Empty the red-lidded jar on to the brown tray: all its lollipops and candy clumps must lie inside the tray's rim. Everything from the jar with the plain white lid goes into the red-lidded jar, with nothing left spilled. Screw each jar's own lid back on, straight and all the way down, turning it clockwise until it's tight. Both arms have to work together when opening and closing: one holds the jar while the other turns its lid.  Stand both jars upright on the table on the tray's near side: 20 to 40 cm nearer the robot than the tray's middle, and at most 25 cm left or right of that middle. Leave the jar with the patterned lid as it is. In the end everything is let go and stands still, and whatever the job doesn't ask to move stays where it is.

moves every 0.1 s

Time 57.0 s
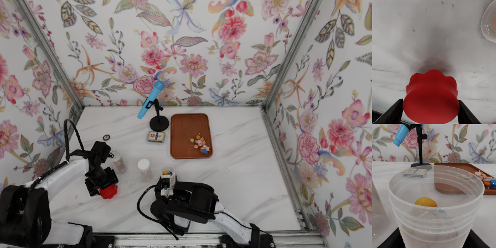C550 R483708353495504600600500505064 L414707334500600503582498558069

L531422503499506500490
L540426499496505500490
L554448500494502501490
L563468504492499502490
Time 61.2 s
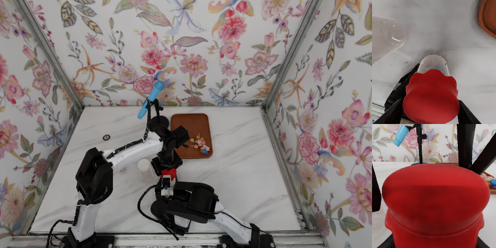C550 R484708353495504600600501505064 L478699348499600501586500552069

L500506497500529500490
L500506497500545499490
L500505497500557499490
L500505498500563499490
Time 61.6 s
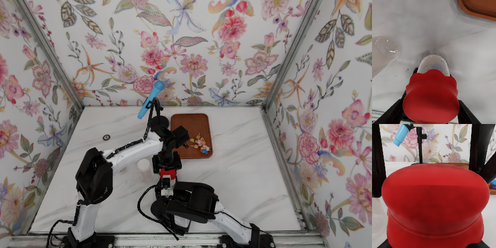C550 R484708353495504600600500505064 L477699349500600501599500517069

L500504498500566500490
L500504498500568500490
L500504498500550500490
L500504498500532500490
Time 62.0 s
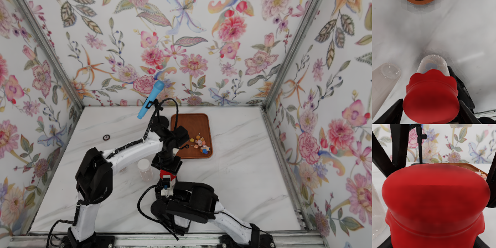C550 R484708353495504600600500505064 L475699351501600500593499463069

L500504498500517500526
L500504498500510500526
L500504498500506500518
L500503499500503500500
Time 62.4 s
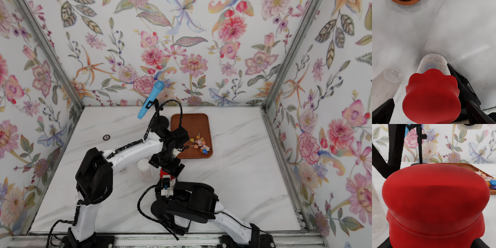C550 R484708353495504600600500505064 L475700351500600499588499453093

L501502500
L502500501
L502500500501479499500
L502499500501459499500
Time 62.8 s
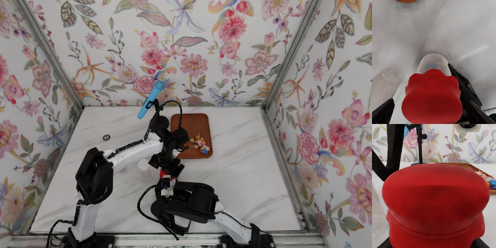C550 R484708353495504600600500505064 L475701351500600499591500459093

L501499500501442500500
L501497501501433500500
L501497500501429500500
L501497500501427499500
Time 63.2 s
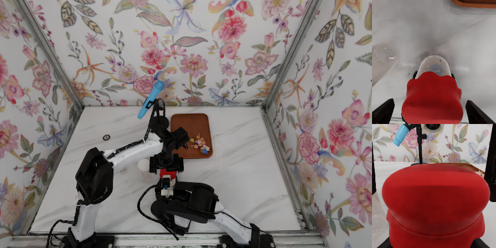C550 R484708353495504600600500505064 L476701348499600500599500517093

L501497500501446499500
L501497500500465499500
L501496500500481500462
L500496499500489500462
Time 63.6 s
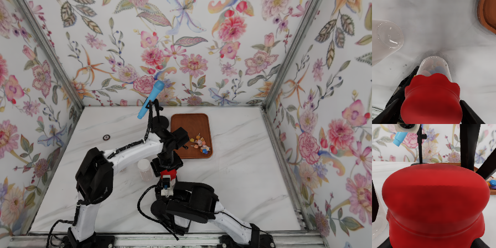C550 R484708353495504600600500505064 L478701348499600501587500549073

L500496500500494500481
L500496500500496500487
L500496500500497500487
L500496499500499500487
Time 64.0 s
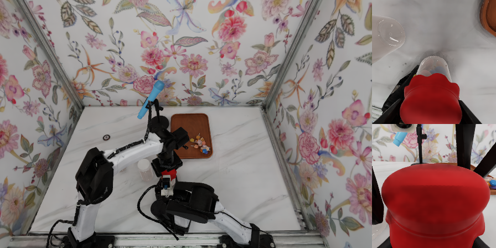C550 R484708353495504600600500505064 L478701348499600501585500553070

L500496500500520500490
L500496500500541500490
L500497500500546500490
L500497500500543500490
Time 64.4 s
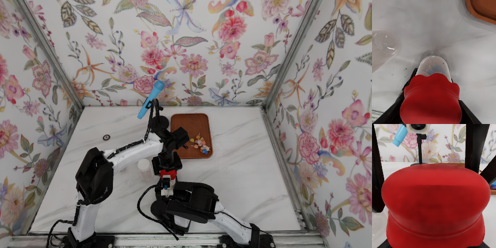C550 R484708353496504600600500504064 L477701348500600501596500528070

L499497500500538500490
L500497500500535500490
L499497499500534500490
L499496499500534500490
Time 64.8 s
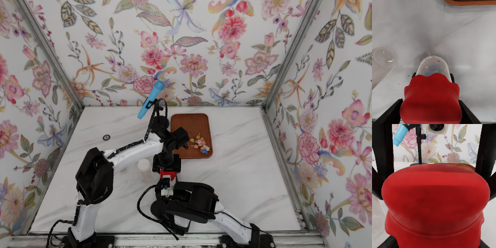C550 R484708353496504600600499504064 L476701349501600500600499499070

L499497499500535500490
L499496499500535500490
R496500499499498502490 L500500500500500500490
R493500499499495503490 L500500500500500500490
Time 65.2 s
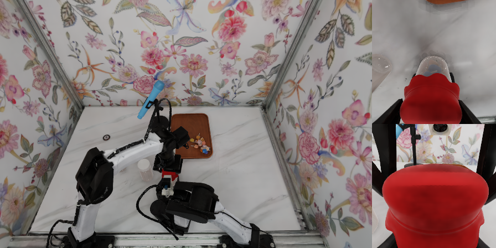C550 R486708353501503600600497499064 L478701350504600500600496491070

R491501500499494504490
R493500500499496503490
R494500500499497502490
R495500500499497502490
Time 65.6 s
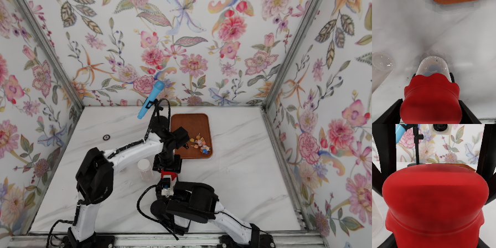C550 R485708353498504600600499502064 L477701350502600500600498494070

R496500500 L501499500500503499490
R496500500 L501500500500503499490
R497500500 L502499501500503499490
R497500500 L502500500500503499490
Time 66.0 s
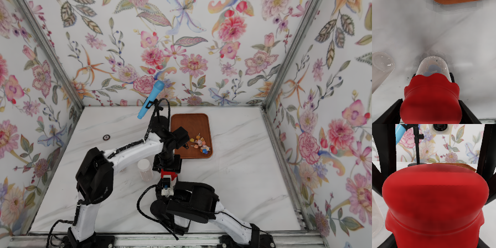C550 R485708353498504600600499502064 L477701350502600500600498494070

R497500500500498501522 L502499500500503499490
R497500500500498501522 L502499500500503499490
R498499500500500500516 L502499501
R507496500502505498500 L502500501
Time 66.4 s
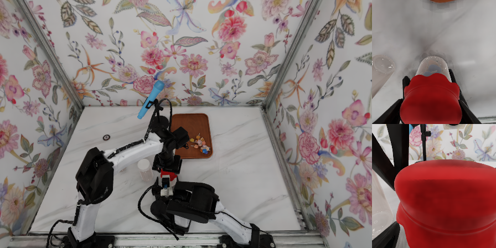C550 R482709353491506599600502509084 L477701350502600500599498488070

R508496500502506498500 L502500501501496499490
R508496501502506498500 L502499501501496499490
R507495492501504498500 L501500500500496499522
R508494483499503498500 L501500500500497500522
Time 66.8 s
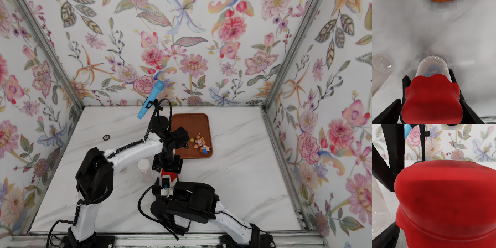C550 R483709353492506600600501508084 L477701350503600500599497489083

R508493470497500498500 L500486500500498501516
R508491461495499499500 L498473501
R509493463495499499500 L498463500501499503500
R512498468495501498500 L494462497500500505500
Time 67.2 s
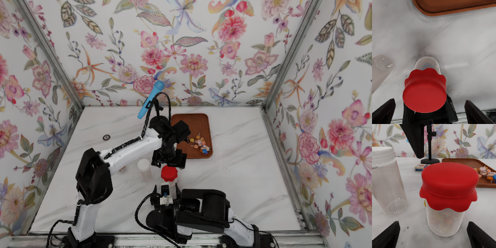C550 R481705342486511598599503514084 L480692352507600503599493491091

R515503482497503497500 L490478493498500507500
R516506492499504495500 L488494491496500508500
R515505498501505496500 L487507492496500509500
R512501500502504497500 L489510494497500508500
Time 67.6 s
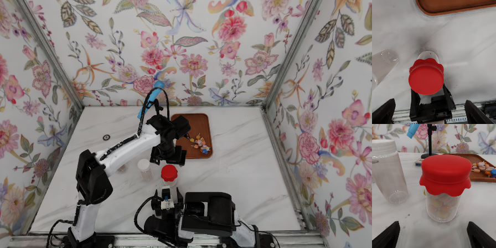C550 R483706338486515598599502514084 L480686351507600503599494491091

R510499500502504498500 L492509497498501507500
R510499501502504498500 L493509498498501506500
R508498501502503498500 L493508499499501505500
R505498500502502499500 L495505500500501504500
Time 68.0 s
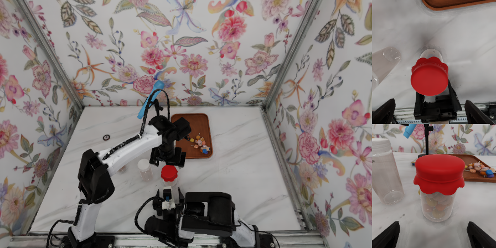C550 R485707338488514598599500512084 L478688350503600501600498491091

R502498500 L497501501
L498501500
hold
hold
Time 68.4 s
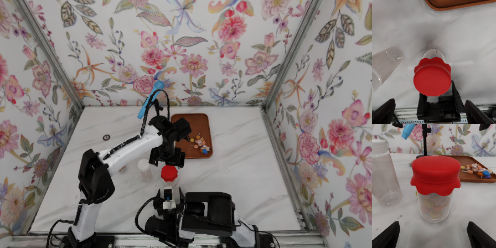C550 R486706338490513599599500511084 L477688350501600501600500491091

hold
hold
hold
hold
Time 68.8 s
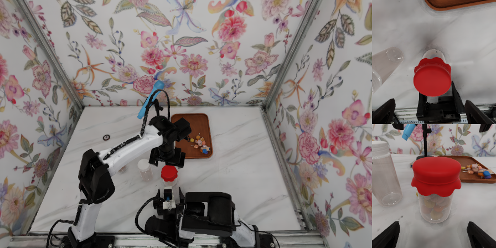C550 R485706338489513599599501511084 L477688350500600501600500490091

hold
hold
hold
hold
